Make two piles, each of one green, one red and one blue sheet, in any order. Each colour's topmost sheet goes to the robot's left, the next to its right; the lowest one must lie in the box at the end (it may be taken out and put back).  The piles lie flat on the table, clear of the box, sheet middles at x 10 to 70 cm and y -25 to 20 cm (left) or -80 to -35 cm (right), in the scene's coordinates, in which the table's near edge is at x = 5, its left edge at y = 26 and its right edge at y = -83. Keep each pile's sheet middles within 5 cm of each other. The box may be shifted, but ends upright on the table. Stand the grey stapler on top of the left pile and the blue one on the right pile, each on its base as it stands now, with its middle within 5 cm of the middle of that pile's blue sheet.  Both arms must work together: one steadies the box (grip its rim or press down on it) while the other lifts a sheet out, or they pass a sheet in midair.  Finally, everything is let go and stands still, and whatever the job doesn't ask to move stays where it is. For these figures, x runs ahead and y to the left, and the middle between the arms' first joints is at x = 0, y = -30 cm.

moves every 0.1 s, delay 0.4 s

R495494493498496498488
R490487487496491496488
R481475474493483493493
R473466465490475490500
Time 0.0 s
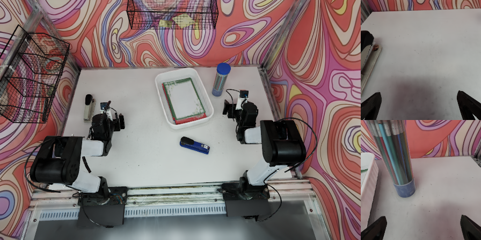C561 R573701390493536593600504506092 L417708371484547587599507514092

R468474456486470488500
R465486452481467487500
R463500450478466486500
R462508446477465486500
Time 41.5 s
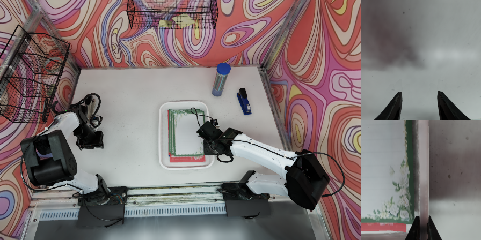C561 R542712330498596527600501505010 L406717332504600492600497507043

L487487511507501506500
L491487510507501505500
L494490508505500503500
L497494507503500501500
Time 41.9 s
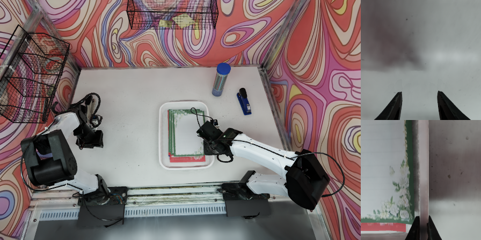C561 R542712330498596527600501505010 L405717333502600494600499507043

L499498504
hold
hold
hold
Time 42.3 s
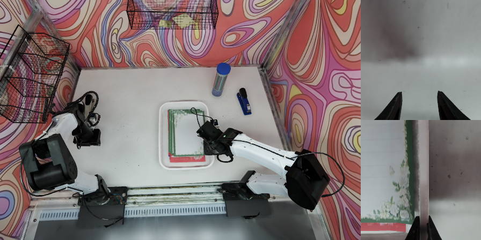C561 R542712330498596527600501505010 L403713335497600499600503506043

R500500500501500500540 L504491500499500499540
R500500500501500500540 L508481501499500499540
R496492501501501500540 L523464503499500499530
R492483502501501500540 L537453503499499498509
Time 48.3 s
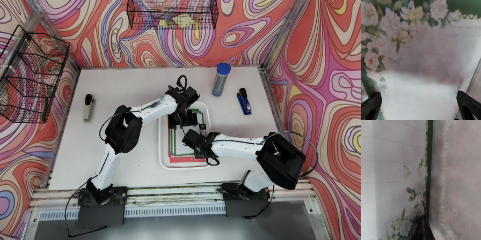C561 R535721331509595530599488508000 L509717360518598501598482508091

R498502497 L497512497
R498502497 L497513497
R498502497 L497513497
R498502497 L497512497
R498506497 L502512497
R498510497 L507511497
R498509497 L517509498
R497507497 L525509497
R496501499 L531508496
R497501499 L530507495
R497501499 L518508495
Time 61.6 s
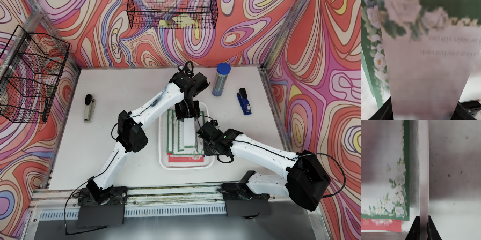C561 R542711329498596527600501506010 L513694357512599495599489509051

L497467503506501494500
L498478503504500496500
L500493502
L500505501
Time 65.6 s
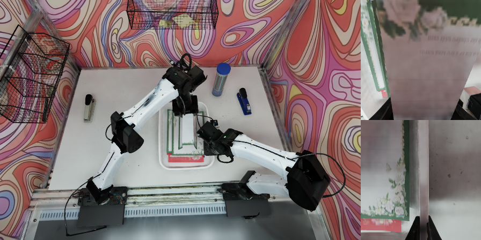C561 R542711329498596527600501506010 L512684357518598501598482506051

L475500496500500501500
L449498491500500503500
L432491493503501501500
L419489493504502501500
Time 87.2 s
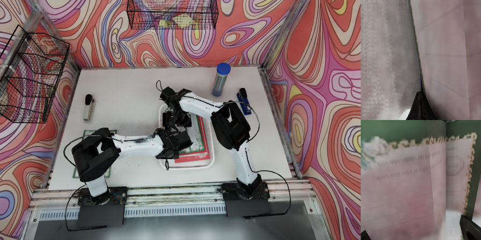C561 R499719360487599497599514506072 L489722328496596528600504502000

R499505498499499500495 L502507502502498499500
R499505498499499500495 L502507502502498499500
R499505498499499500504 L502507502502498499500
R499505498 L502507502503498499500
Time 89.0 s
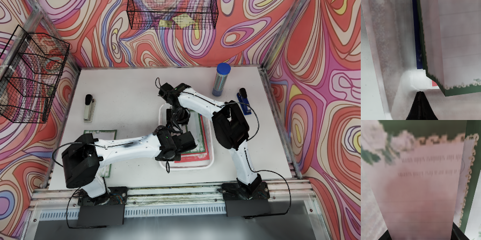C561 R500710358491599492599509505050 L490704319495597525600505501000

R511452498505497505500 L509475509508498492500
R505465498505497505500 L510475509508498492500
R502470500506497505500 L509477509507498493500
R500471502507497506500 L506484507506499495500
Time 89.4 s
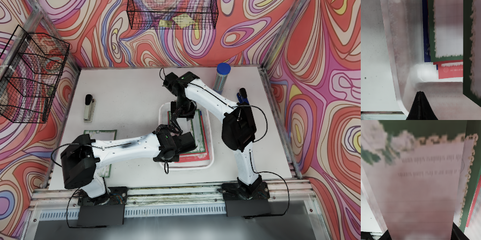C561 R507694358491599491599510503050 L488703318491597523600509502000

R499472503508497507500 L502494505503499498500
R499471504508498507500 L500500502
R499473504507498506500
R499480504506499505500
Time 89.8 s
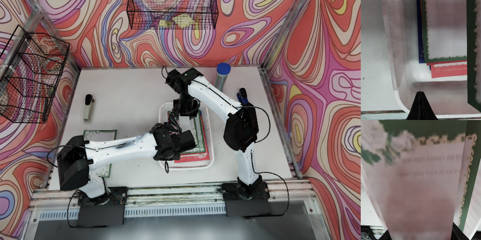C561 R509692356492599489600508503050 L490697320497596529600502504000

R499489503504499503500 L500502500
R499498501
R499502501 L500502500
R499503501
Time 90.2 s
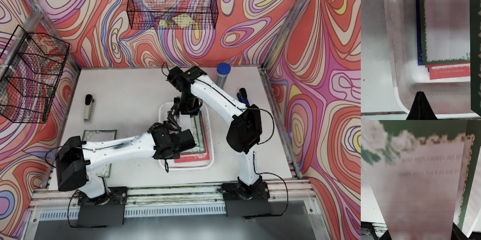C561 R508685357487599494599513506050 L490697320497595530600502504000

R499503501 L500502500
R500503500 L500502499
R500503500 L500502499
R500503500 L499502499
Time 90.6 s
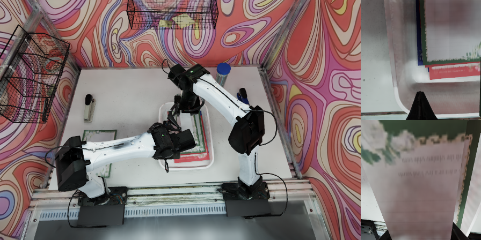C561 R509684357486599495599514507050 L490697320497595530600502504000

R500503500 L499502499
R500503500 L499502499
R500503500 L499502499
R500503500 L499502499
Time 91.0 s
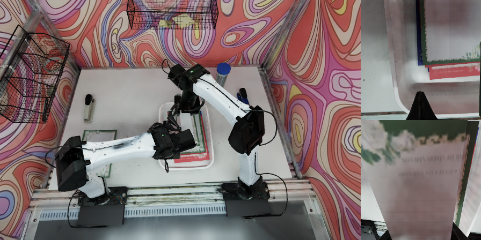C561 R508684357486599496599514507050 L490697320497595530600502504000

R500503499 L499502499
R500503500 L499502499
R500503500
hold
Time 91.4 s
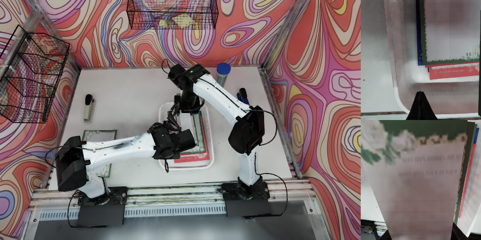C561 R508684357486599496599514507050 L490697320497595530600502504000

hold
hold
hold
hold
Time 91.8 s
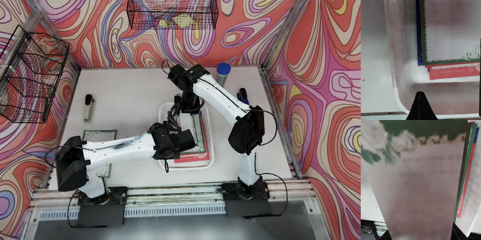C561 R508684357486599496599514507050 L490697320497595530600502504000

hold
hold
hold
hold
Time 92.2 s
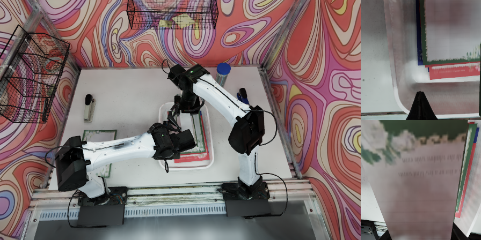C561 R508684357486599496599514507050 L490697320497595530600502504000

hold
hold
hold
hold
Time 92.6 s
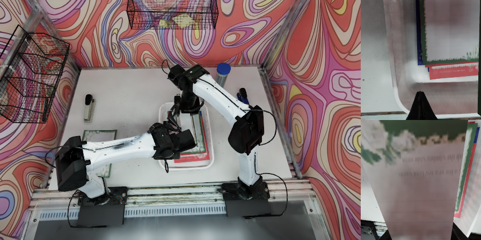C561 R508685357487599495599514507050 L490697320497595530600502504000

hold
hold
hold
hold
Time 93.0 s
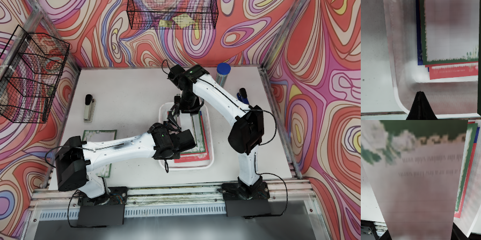C561 R508685357487599495599514507050 L490697320497595530600502504000

R512500497
R524501495
R549499490500501502500
R566488489503500505500
R578481487506499507500
R580482488508497508500
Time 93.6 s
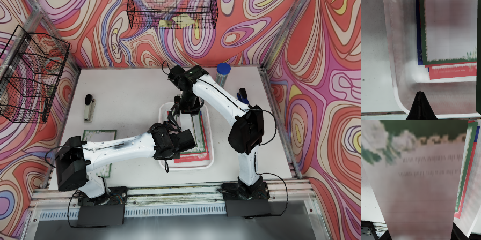C561 R511689357489599492599511506050 L490697320497595530600502504000

R580489486507495507500
R580494484505493506500
R574502485505492505500
R569508484504491504500
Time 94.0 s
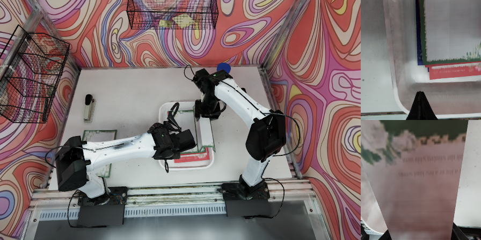C561 R537688353486599492599514499050 L490697320497595530600502504000

R545523487504490504500
R524534494505489503500
R504540500506489502500
R498540507508492502500
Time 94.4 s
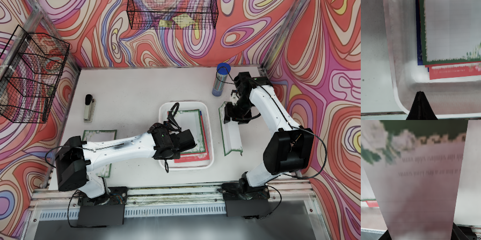C561 R566691348482598493598518494050 L490697320497595530600502504000

R498533511508495502500
R498528512507497502500
R498522512506498502500
R498518510506498501500
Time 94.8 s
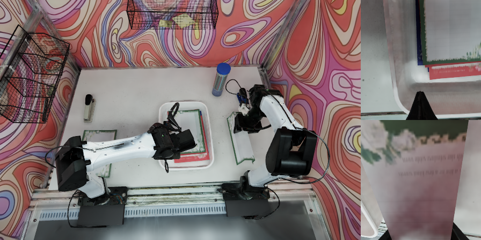C561 R572705344481598490598519501050 L490697320497595530600502504000

R498510508505498501500
R498503506504498501500
R498499505503499501500
R498498503
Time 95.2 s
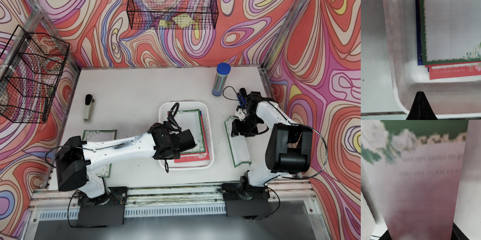C561 R572714345481598492598520503050 L490697320497595530600502504000

R498498501
R498498501
R498498500
R498498500
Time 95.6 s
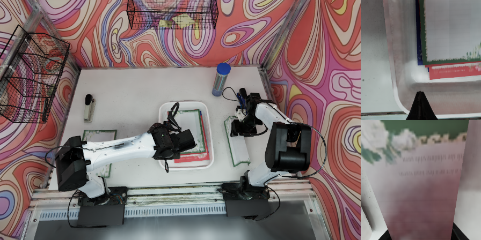C561 R572715347481598495598519503050 L490697320497595530600502504000

R499498500
hold
hold
R500499500500499500540 L504501509498500499540
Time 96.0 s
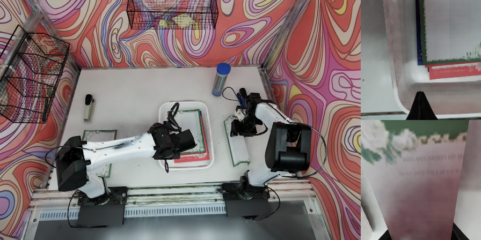C561 R572715347480598495598520504050 L490697320497595530600502504000

R500499500500500500540 L507502519496500498540
R496489499501500500525 L515502539492499494540
R492479498 L525499555490499490540
R479461494505500497500 L533497567487500486540
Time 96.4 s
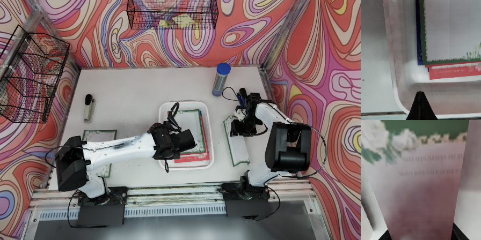C561 R572715347480598495598520504066 L490697320497596529600502504015

R467447491509500495500 L536499569486502485525
R450453482516502490500 L534500563485503486509
R441467474519505487500 L531500557485504487500
R437489472518508486500 L523498538487504490500
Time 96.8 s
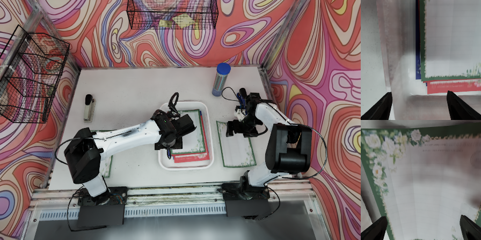C561 R569712345480598495598520506090 L493700336499598519600499510082

R440503477517513486500 L516497524489504492500
R446510493514517489500 L508495506492504495500
R447511504514518493500 L505493499494503497500
R458507513512517497500 L502494496496502498500
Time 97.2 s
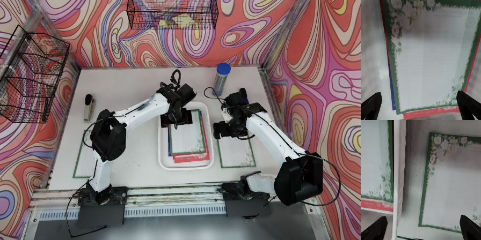C561 R547698335486598512597511522090 L502703360513599508598486512091

R464499518512515501500 L502494499
R478493518510512503500 L502496500
R488493516508509502500 L502496502
R495494513507506501500 L501496502
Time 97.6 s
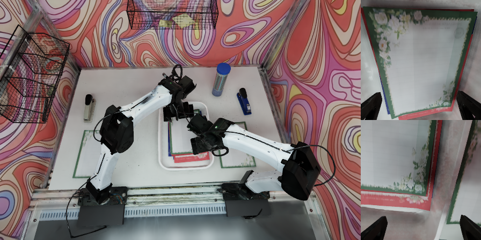C561 R530704328500598518598497519090 L504703362516599502598484510091

R496495512506505501500 L501498502
R496495511506504500500
R496495511506503500500
R496496509505502500500
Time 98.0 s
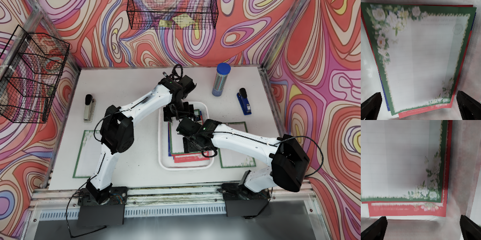C561 R525703330499598522599498512090 L504702362517599500598483509091

R497497506503501500500
R499499503
hold
hold
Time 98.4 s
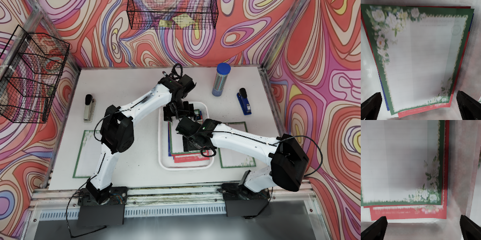C561 R524702332500597525600498510090 L504702362517599500598483510091

hold
hold
R503503499500500500460 L500502501
R506505500500499500460 L500504501
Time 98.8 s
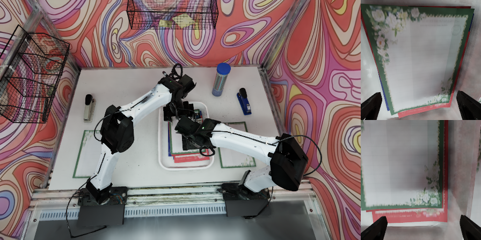C561 R524702333500596527600498509090 L504702362517599500598483510091

R513513501500498500460 L501511501
R521521500499497500460 L500518500
R523530500499497500460 L500529500
R517533500500496502477 L499538499
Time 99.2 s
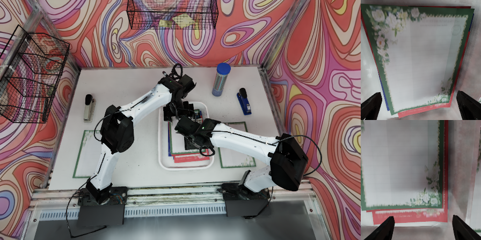C561 R524702333499596527600498509051 L504702362517599500598483510091

R506530500500495503500 L500536500
R500526500500496504500 L501531501
R496520502501497504500 L502523502
R497520500500497503500 L502519501
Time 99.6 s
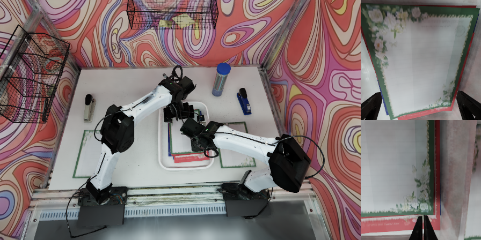C561 R531711333502596526599495509000 L504707362516599500598484510091

R500520498499498502500 L501520500
R500520498 L500523499
R501517497 L499521499
R502514496498498501500 L499517498
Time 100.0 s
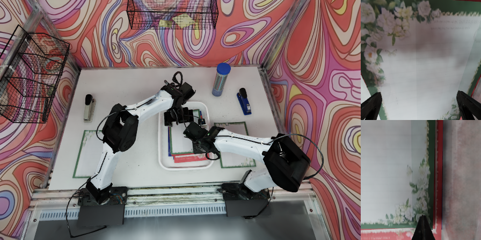C561 R531717334499596528599497511000 L504715362517599500598484510091

R503512495497498500500 L499512498
R505512493496498499500 L498512497
R506512492496498499500 L497512496
R507512492496499498500 L497512496
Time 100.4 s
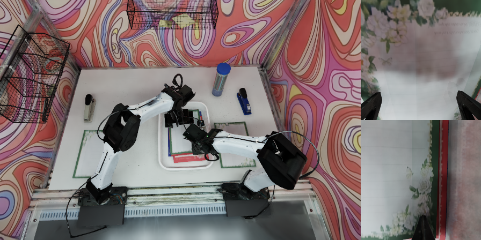C561 R530720335497595530599499511000 L505718363517599501598483510091

R507512492496499498500 L497512496
R507511492495499498500 L497512496
R507511492495499498500 L497512495
R507511492495499498500 L497511495
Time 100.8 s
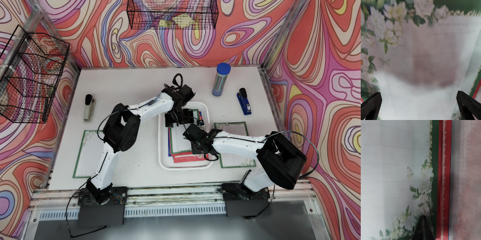C561 R529720335497595531599500511000 L505718363518598501598482510091

R507511492496499498500 L497511495
R507511492496499498500 L497511496
R507511492496499498500 L497510496
R507511492496499498500 L497510496
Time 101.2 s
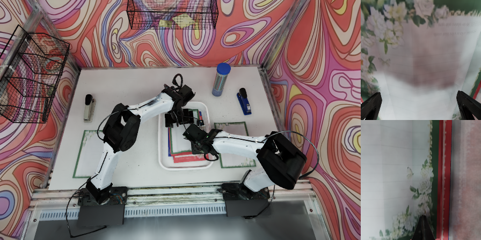C561 R529720335496595531599500511000 L505718363518598501598482510091

R507511492495499498500 L497510496
R507511492495499498500 L497511495
R507511492496499498500 L497510495
R507511492496499498500 L497510496
R507510492496499498500 L502511496
R507510492496499498500 L507511496
R507510492496499498500 L516509497
R507510492496499498500 L525507499
R507510492496499498500 L533506499
R508510492495499498500 L537506498
R508510491495499498500 L526507497
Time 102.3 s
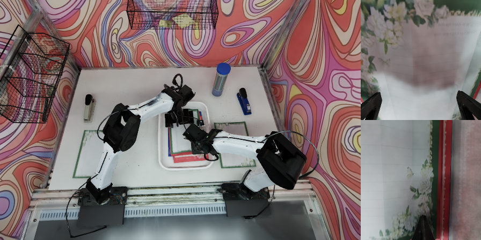C561 R529720335496595531599500512000 L505719363517599501598483510091

R508510491495499498500 L514508496
R508510491495499497500 L504508495
R508510491495499497500 L501508496
R508510491495499497500 L502508496
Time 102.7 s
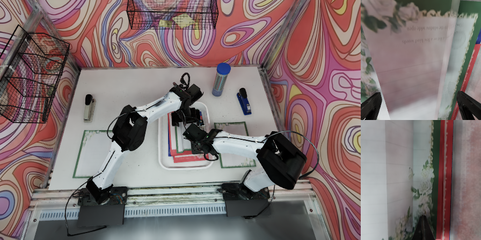C561 R529720335496595531599501512000 L515718364517599502598483508091

R508510491495499497500 L502508496
R508510491495499498500 L501508496
R508510491495499498500 L501508495
R508510491495499497500 L501508495
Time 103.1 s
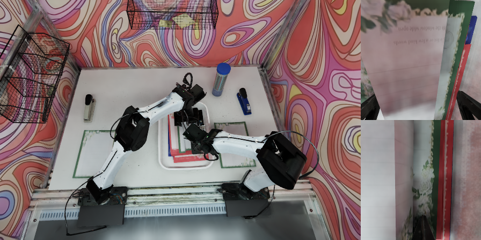C561 R529720335496595531599501512000 L516718364517598502598483509091

R508510491496499497500 L501507495
R508510491496499497500 L501508495
R508510491496499497500 L501507495
R508510491496499497500 L501507495
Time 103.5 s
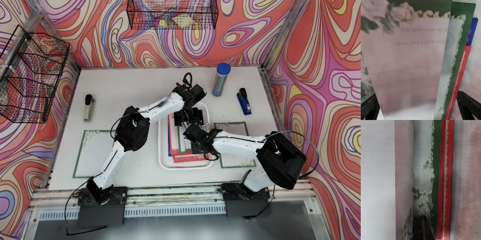C561 R529720335495595530599501512000 L516718364517599502598483510091

R508510491496499497500 L500507495499500501460
R509510491496499497500 L500507495499501501460
R508510491496499497500 L499506495499501500473
R508510491496499497500 L499504496499501500492
R508510491496499497500 L499504496499501500493
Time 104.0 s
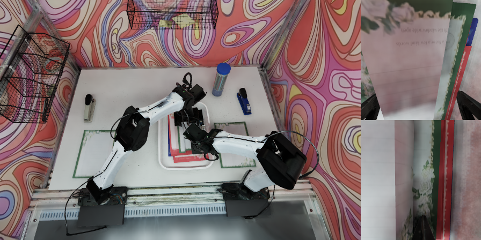C561 R529720335495595530599501512000 L516718364517599502598483511072

R508510491496499497500 L498504496499501500493
R509501488496500497500 L498504496
R509493485496500497500 L498504496
R509476480496500497500 L498493496
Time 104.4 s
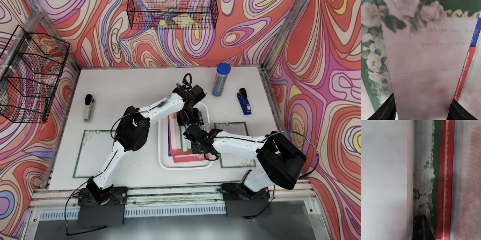C561 R529720335495595530599501512000 L516719364516599502598484511053

R508459477496500498500 L498482496
R503444478 L497461496
R500438481 L497441497
R504451482 L487421497501501498494
